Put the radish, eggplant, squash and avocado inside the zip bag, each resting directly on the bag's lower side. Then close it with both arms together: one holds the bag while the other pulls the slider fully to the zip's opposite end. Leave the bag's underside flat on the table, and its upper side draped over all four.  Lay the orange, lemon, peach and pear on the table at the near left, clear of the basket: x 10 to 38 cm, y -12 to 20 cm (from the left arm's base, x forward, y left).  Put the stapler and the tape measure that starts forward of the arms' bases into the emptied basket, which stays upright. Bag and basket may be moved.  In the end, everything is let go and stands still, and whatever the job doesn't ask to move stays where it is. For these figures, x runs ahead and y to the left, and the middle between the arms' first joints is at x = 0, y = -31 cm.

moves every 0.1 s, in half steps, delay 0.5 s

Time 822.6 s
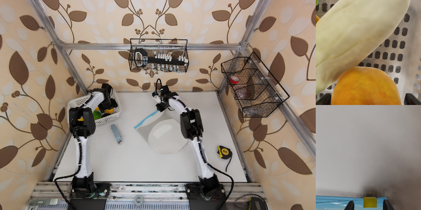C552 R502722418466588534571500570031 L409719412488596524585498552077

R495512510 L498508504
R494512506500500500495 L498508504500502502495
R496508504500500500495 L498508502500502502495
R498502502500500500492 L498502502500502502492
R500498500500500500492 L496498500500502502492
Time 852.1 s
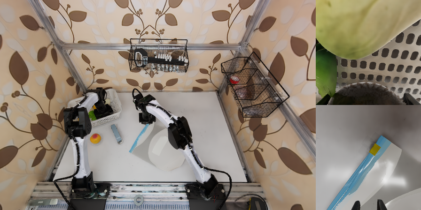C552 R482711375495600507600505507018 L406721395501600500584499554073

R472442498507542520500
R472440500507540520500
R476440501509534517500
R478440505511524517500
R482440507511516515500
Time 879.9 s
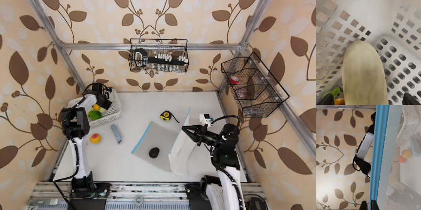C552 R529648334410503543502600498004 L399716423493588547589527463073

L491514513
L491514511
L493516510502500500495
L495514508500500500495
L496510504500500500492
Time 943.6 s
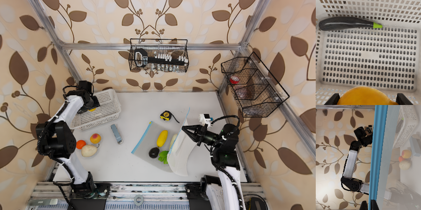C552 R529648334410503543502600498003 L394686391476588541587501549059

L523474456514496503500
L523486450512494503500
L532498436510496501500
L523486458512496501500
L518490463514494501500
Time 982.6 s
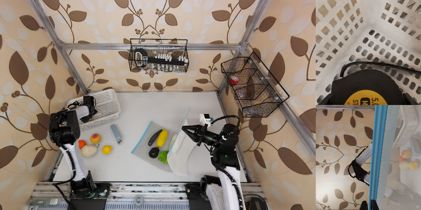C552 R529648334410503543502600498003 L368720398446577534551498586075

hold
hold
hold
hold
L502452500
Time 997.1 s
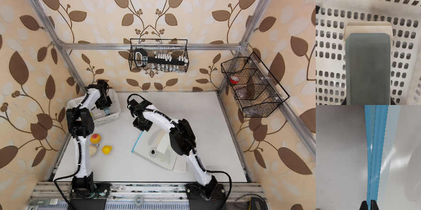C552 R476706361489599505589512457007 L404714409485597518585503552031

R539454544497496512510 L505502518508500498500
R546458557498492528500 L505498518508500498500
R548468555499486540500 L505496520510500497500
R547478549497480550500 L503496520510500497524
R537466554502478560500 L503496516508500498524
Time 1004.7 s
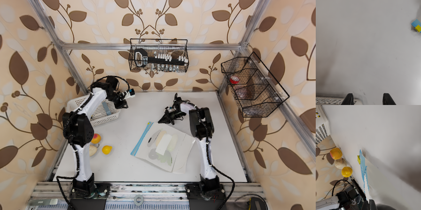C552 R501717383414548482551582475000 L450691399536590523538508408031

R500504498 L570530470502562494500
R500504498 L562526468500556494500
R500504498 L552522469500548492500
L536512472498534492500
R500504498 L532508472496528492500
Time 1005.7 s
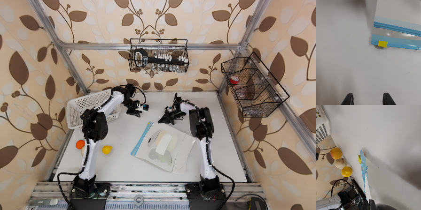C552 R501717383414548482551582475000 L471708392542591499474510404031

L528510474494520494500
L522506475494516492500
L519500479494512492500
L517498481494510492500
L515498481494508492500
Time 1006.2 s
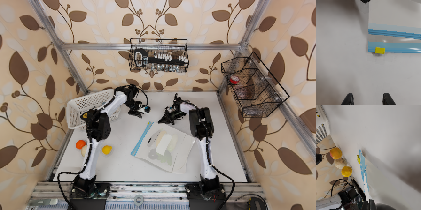C552 R501717382414548482551582475000 L474710392541591496465511407031

L515498481494506492500
L515500479492506493500
L513500481494504494500
L511502485494504496500
L505502490
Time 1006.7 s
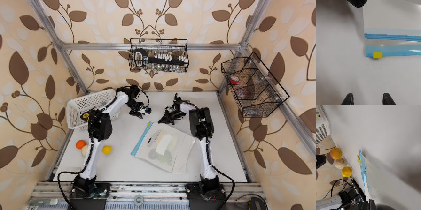C552 R501717383414548482551582475000 L475711391540591494460511409031

L500504494
hold
hold
L498502502
L498502502
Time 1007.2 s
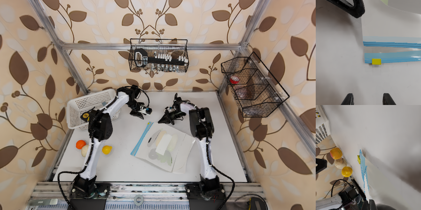C552 R501717383414548482551582475000 L477710389543590491458511410031

hold
hold
hold
hold
hold
R500500500500500500532
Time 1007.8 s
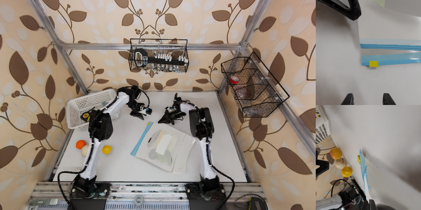C552 R501717382414548482551582475000 L477711388543589489458510410031

R500500500500500500532
R500500500500500500519
hold
hold
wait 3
R498500496
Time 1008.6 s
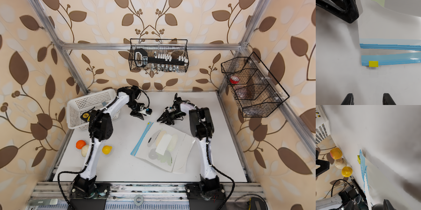C552 R501717382414548482551582475031 L478711389543589490458510410031

R498500492
R495498490
R496492494
R496488496504498500500
R496488494
R495488490504496496500
R493486488504496496500
R493490488504496496500
R493492490504496496500
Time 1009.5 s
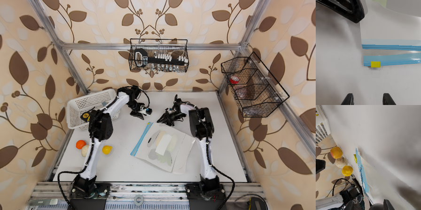C552 R500718381413546481549583473031 L478710389544589490458510410031

R496490492506498496500
R498492494506498496500
R498492494506498496500
R498492496506498494500
R498490498506498494500
R498492498506498494500
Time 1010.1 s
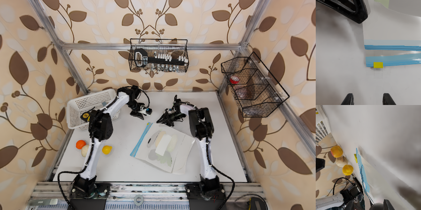C552 R500718380413545481549583472031 L478710389544589490458510410031

R500492502504498496500
R504492502
R504492504
R502492506
R502492508
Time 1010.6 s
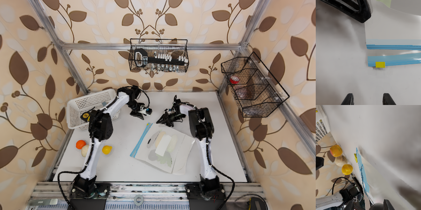C552 R499718379414546480550582474031 L477711389543590490458510410031

R500492508
R500494506
R498496504
hold
hold
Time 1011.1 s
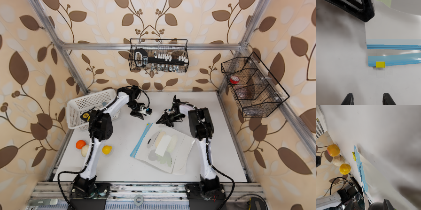C552 R499718378415548479552581474031 L477711389543590490458510410031

hold
hold
hold
R500498500496492502500
R500498500492484504500
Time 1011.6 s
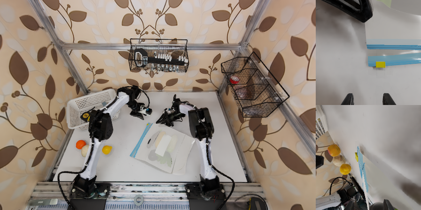C552 R499717379414548480552582475031 L477711389543590490458510410031

R498504496490484505500
R501530478482486503500
R503546460472490500500
R500544466474492502500
R496534474480492503500
R495530478482494503500
R497530482482496503500
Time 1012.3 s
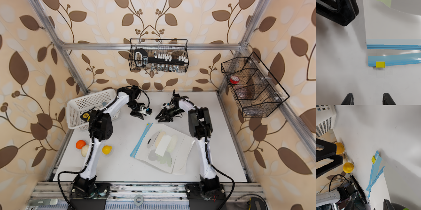C552 R498711383415548478551584484031 L477711389543590490458510410031

R497532482482498503500
R497532484482498503500
R497534484484500503500
R497532486484500503495
R497532486484500501495
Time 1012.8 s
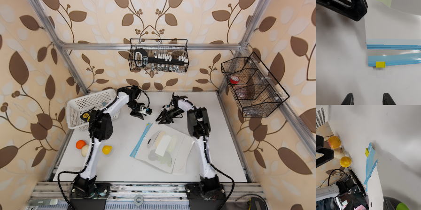C552 R499713381416547472553583483031 L477711389543590490458510410031

R497532486486500501492
R499520490490500501492
R498504494496500500492
R498498496498500500492
R500498496498500500492
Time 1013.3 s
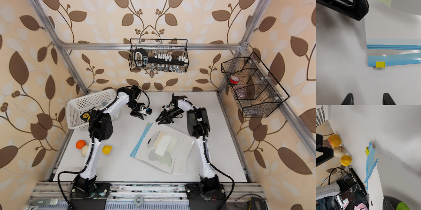C552 R499714380416546470552583481029 L477711389543590490458510410031

R500498498500500500493
R500500498500500500495
R500500498500500500495
R500500500500500500495
hold
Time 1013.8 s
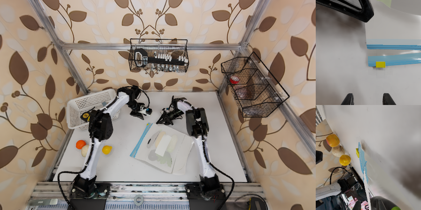C552 R498717379416544468552583477014 L477711389543590490458510410031

hold
hold
hold
hold
hold
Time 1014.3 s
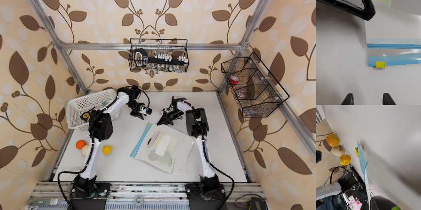C552 R498717378416543468552582476001 L477711389543590490458510410031

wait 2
L501522486498496500500
L502538474496494502500
L502544466494492502500
L515522483502494500500
L524500501510496495500
L525492508512496495500
L518494505510496495500
L512494501508498498500
L510492501508498498500
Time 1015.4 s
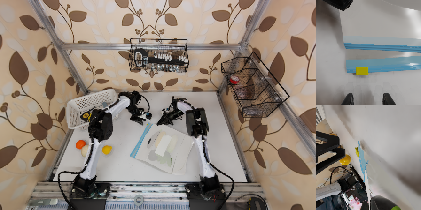C552 R498717378416543468551582476001 L476722382540590483460500408031

L512492501508498498500
L512494499506498498500
L512492499
L512494497
L510494497
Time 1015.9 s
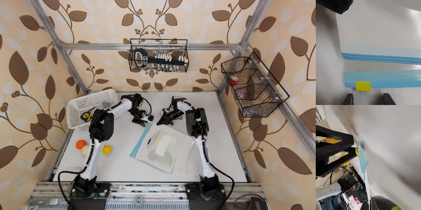C552 R498717378416543468551582476001 L479724383541590486461503408031

L508494496
L508494496
L508494496
L508494496
L508494496
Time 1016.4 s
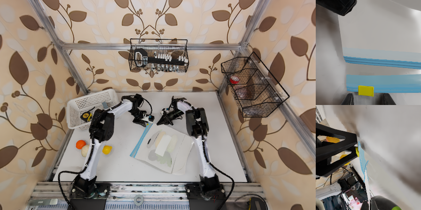C552 R498717378416543468551582476001 L480725383542590487462505408031

L508494498504502500495
L506494498502502500495
L504494500502500500492
L502494500500500500492
L500496500500500500492
L500496502500500498492
L500496500500500500492
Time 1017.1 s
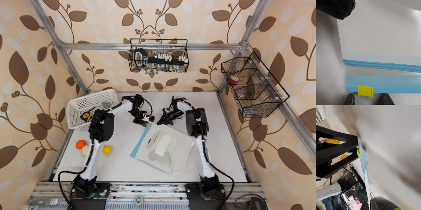C552 R498717379416543468551582476001 L481725383542590488461506408027

L498496498498500500494
L498496498498500500494
L498496498500500500495
L500496500500500498506
L500496502
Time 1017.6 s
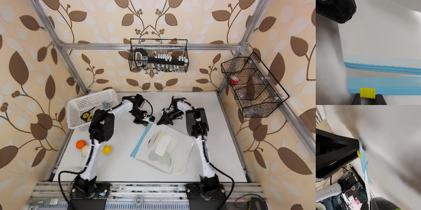C552 R498717379416543468551582476001 L481725383542590489461507408015

L500496500
L500496500
L500496502
L500496502
L500496502
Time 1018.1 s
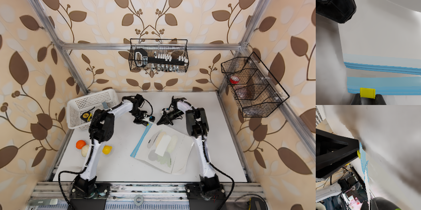C552 R498717379416543468551582476001 L481725383542590489461507408015

L500496502
L502496500
L502496500
L502496500
hold
L502496500
L502496500
L497498488
L493498476
L481502449
L476504433
L478506441
L478506441
L476510435
R502500504 L480512441
L480508439
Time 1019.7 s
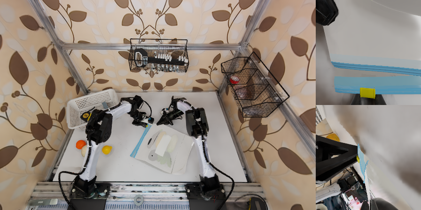C552 R498717378416543467552582477001 L479724378542590489462507408015

R502500504 L478512433
L480512437
L480510435
L480512431
L482514437
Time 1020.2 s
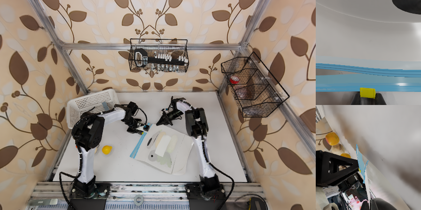C552 R498717378416543467552582477001 L472723363543590489462506408015

L480512435
L480514433498502502500
L482514437
L482514441
L485516449
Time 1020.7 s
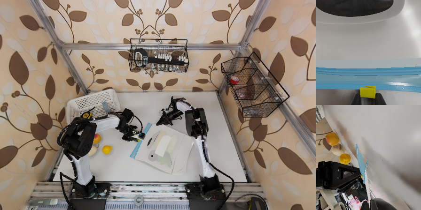C552 R498717378416543467552582477001 L467723351543590489462507408015

L487516453
L489514459
L492514466
L494516472
L497516480
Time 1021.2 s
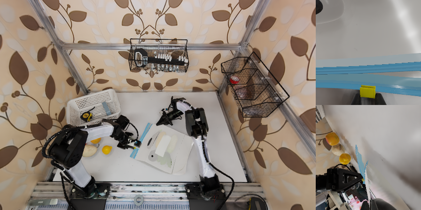C552 R498717378416543467552582477001 L462723339543590489462507408015

L497516482
L497516480
L497516478
L495514478
L497514484
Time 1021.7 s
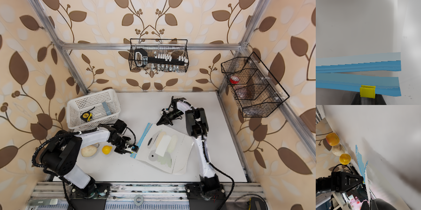C552 R498717378416543467552582476001 L460723332543590489462507408015

L499514488
L501516492
L501516492
L502516494
L502516494
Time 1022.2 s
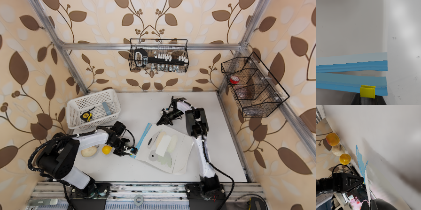C552 R498717378416543467552582476001 L459723330543590489462507408015

L500514494
L500512496
L498512496
L498510496
L498508496
L498504496
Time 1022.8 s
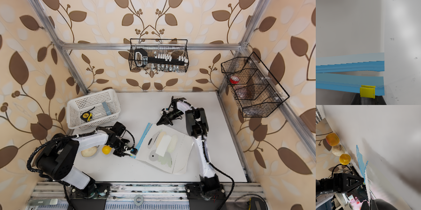C552 R498717378416543467552582477001 L459723329543589489462507408015

L496504496
L496502496
L496502496
L496502498
L496502496
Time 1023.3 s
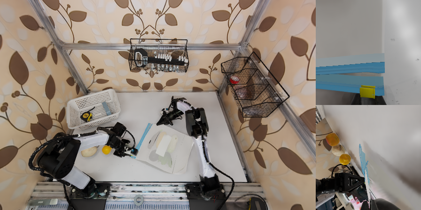C552 R498717378416543467552582477001 L459724329543590489462507408015

L498502498
L498502496
L498502498
L498500498
R500500500500500500519 L498500498500500502514
R500500500500500500519 L498500500500500502511
R500500498500500500513 L498500502500498502506
L494500502
L494500502498494502500
L496500504498494502500
R509496517 L484476507
R516494535 L477452511
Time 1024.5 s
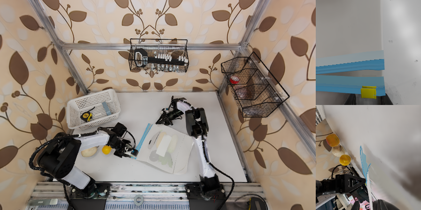C552 R498717378416543468552582477019 L460725328543590488459508409026

R521474551510498505500 L473422516
R531470550517498509500 L471398522506500496500
R532460532519498513500 L473382518506502496500
R526446524523498517500 L472376508
R513464511515498513500 L482410497
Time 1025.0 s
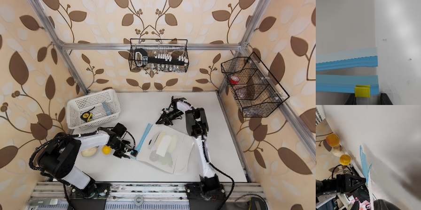C552 R498716380416543468551583477019 L458725327541590486460504409026

R504476506511498509500 L489446491
R502484502506498508500 L495478488
R502484502506498506500 L500484496
R502486502504500504500 L502484506
R502486504 L505484510506500496500
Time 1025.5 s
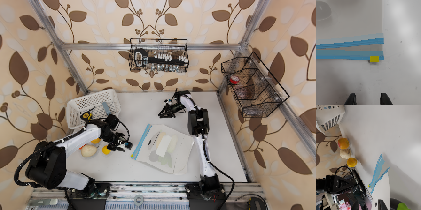C552 R502707389413542475545589490019 L453704332542590490462508408026

R502488504 L507484512506500496500
R502488504 L507486510506500496500
R502490504 L506490506
R502490502 L504494502
R500492502 L504496502
